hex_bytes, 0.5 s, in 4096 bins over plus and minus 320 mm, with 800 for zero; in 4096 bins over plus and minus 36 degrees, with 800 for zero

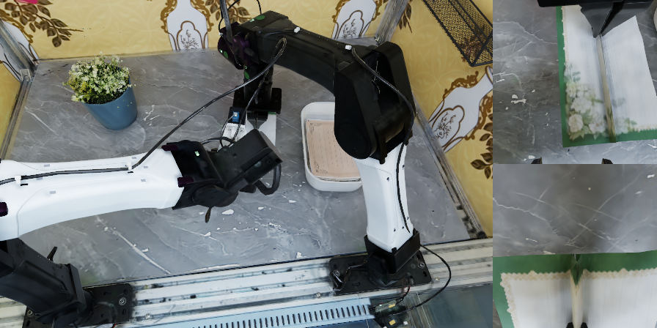R 25 592 469, 1 100 -2, 100 -1 -8, 2. L -21 555 339, 9 72 68, 99 2 -16, 37. Camera 702, 0 86 52, 100 0 0

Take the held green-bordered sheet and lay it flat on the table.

7E27BD80A7EB7FF7EBFFF8027FE8008068068009DA
